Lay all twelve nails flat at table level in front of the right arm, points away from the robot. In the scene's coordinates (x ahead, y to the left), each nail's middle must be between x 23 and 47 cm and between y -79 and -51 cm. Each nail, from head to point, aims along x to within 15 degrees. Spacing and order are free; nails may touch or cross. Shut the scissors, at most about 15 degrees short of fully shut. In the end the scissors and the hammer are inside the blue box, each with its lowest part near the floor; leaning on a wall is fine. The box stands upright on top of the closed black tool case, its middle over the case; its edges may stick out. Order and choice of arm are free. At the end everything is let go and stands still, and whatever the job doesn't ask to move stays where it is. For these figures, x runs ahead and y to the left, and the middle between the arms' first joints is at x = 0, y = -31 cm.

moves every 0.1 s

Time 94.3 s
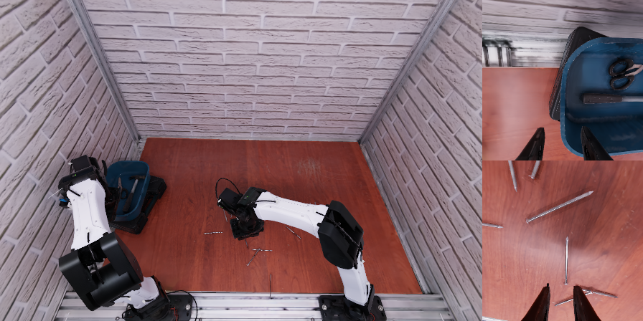C551 R514714328499600496597502526022 L399688338480597516493482598036

R504514500499503496500
R504515500499502496500
R504513500499502496500
R503509500500501497500
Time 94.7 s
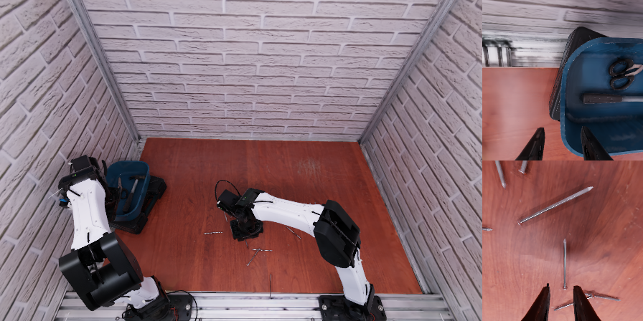C551 R515717328502600494597500524022 L399688338480597516493482598036

R502504501
R502501501
hold
hold
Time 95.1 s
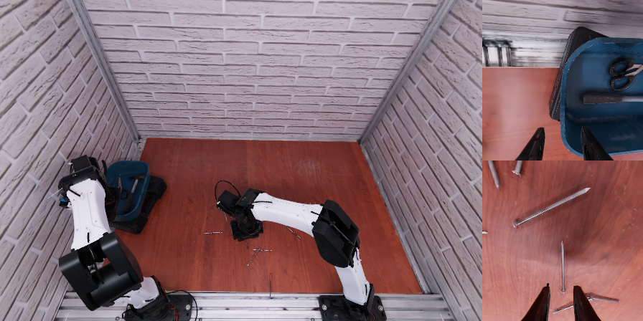C551 R515717328502600495597499524022 L399688338480597516493482598036

hold
hold
hold
hold
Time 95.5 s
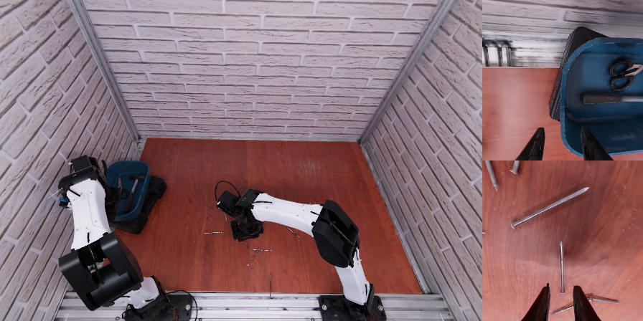C551 R515717328503600495597498524022 L399688338480597516493482598036

hold
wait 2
R500510501500499500506
R500522503500498500506
R500524502
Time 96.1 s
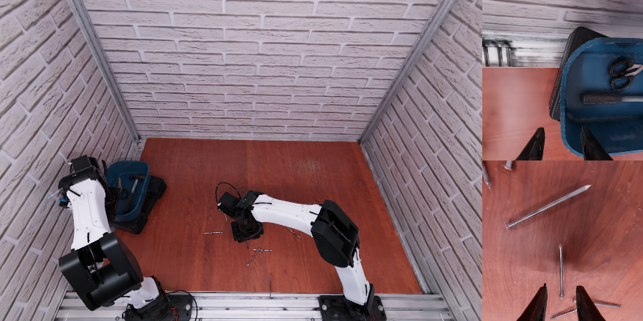C551 R516720328503600495597498524027 L399688338480597516493482598036

R498522502
R497517502
R497514502
R498514502
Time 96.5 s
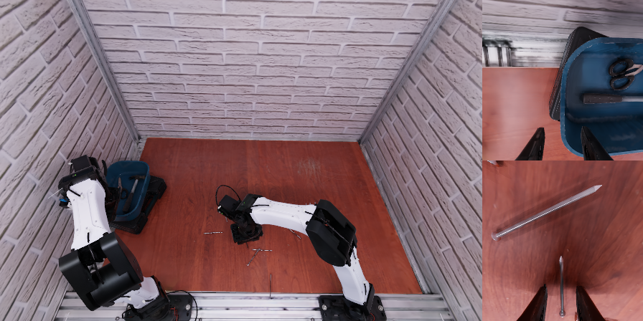C551 R515724328502600496597499524027 L399688338480597516493482598036

R500517501
R500511500499498499483
R501506500499498499483
R502505500499499498480
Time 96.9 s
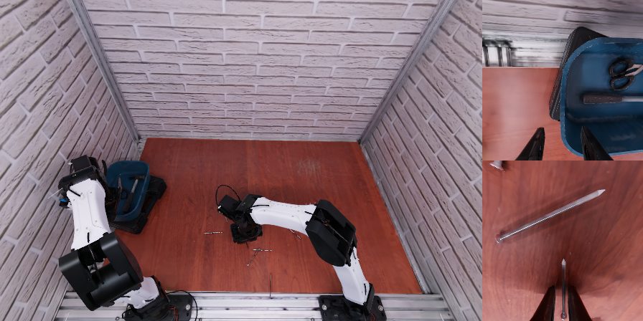C551 R515724329502600496597499525007 L399688338480597516493482598036

R502505499499499499489
R502487499
R502470499
R502471499
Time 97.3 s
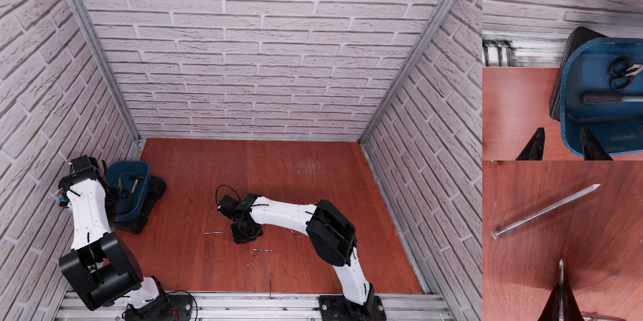C551 R515723328503600495597498525002 L399688338480597516493482598036

R499474501
R500481500
R500485500
R498485502
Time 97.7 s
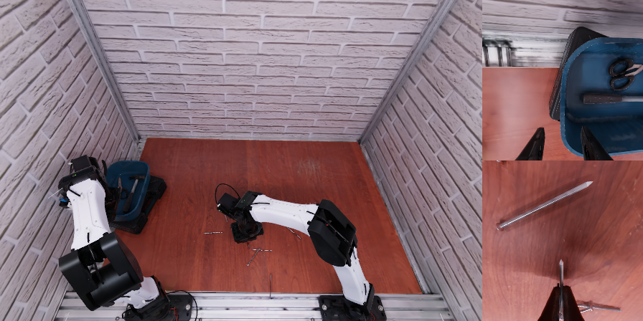C551 R516721328505600494597497525002 L399688338480597516493482598036

R497485503
R496486503
R496489503
R498495501
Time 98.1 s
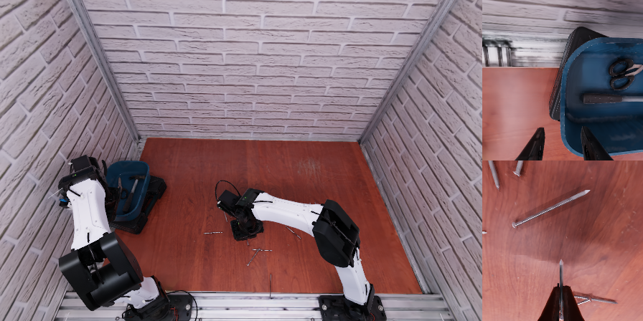C551 R515717329502600496597499525002 L399688338480597516493482598036

hold
R500502499
R500502499
R500502500
hold
R500502500
R500502500
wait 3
R506499502
R511496504499501499499
R521494507499502499499
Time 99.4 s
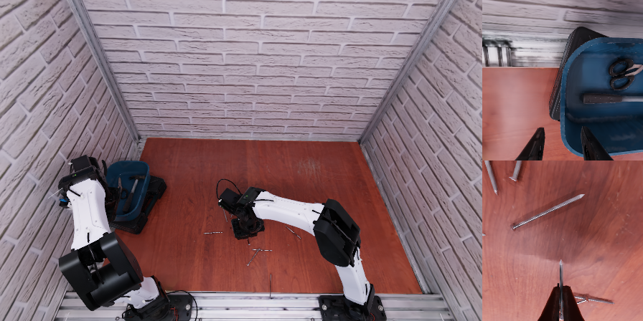C551 R517717330503600495597499525002 L399688338480597516493482598036

R530492509499503499499
R537491509500503500499
R540492511500503500499
R539496511
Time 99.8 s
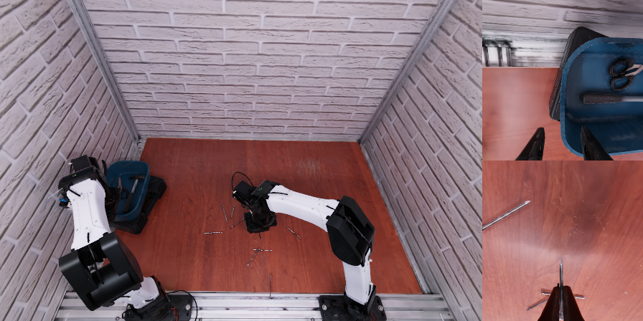C551 R528714334503600495598498519002 L399688338480597516493482598036

R537499513500502501499
R537501512
R537500513500501501499
R536499513501501501499
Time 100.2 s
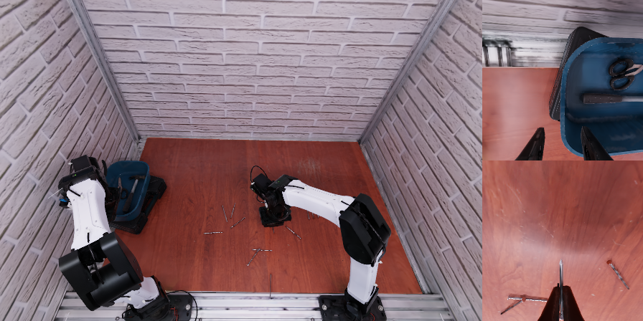C551 R541714339503600494599498515002 L399688338480597516493482598036

R535499513501501501499
R536500512501501501499
R536501512500501501499
R537501512500501501499
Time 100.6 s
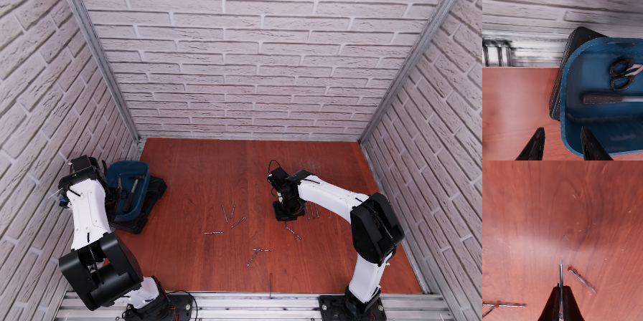C551 R554714344503600494599498510002 L399688338480597516493482598036

R536501512500501501499
R536501512500501501499
R536500511
R535500511501500501499
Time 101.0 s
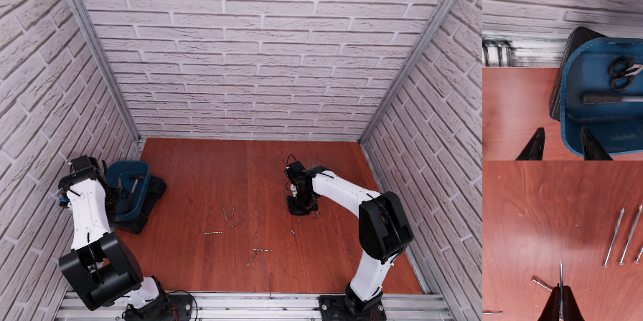C551 R565714349502600494600498506002 L399688338480597516493482598036

R535500511500500501499
R535500511500500501499
R535501512500500501499
R535502513500501501499
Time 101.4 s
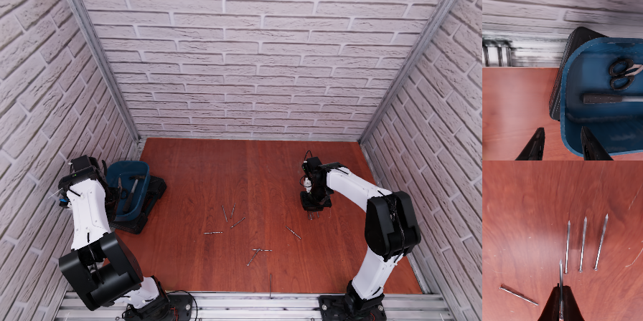C551 R579713353502600494600498502002 L399688338480597516493482598036

R534503514
R532510515500500501499
R530517516500500501499
R522526513499500501499
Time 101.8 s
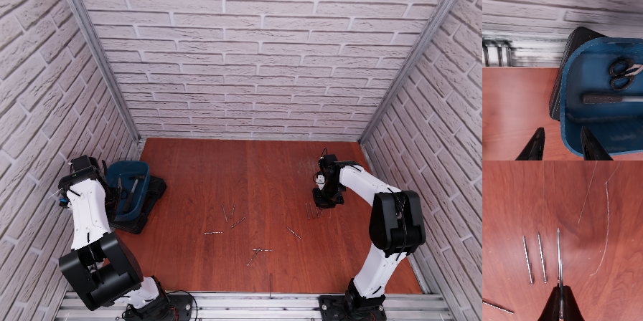C551 R591715357502600494600498498002 L399688338480597516493482598036

R515530511
R507527508
R503525504
R501522500
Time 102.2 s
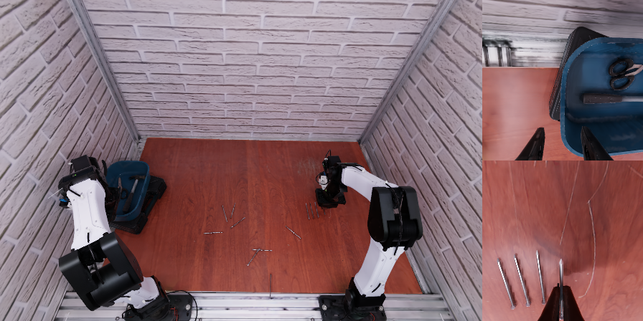C551 R595720360502600496600498498002 L399688338480597516493482598036

R500521498
R500517497498500501514
R499514496498500501513
R499493495498500501518
